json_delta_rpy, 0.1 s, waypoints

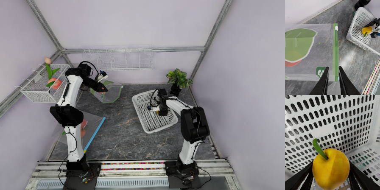R 392 -216 45, 24 4 -97, 97 4 24, 73. L 482 220 213, 22 -54 -81, -68 -68 26, 21. Camera -52 -61 791, 64 -1 -77, -2 -100 0

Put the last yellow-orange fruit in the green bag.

{"right": {"position": {"x": -12.7, "y": -2.5, "z": 22.4}, "rotation": {"roll": 0.1, "pitch": -0.1, "yaw": -0.1}, "grip": 0.75}, "left": {"position": {"x": -0.1, "y": -0.1, "z": 0.2}, "rotation": {"roll": 0.5, "pitch": 0.2, "yaw": -0.5}, "grip": 0.17}}
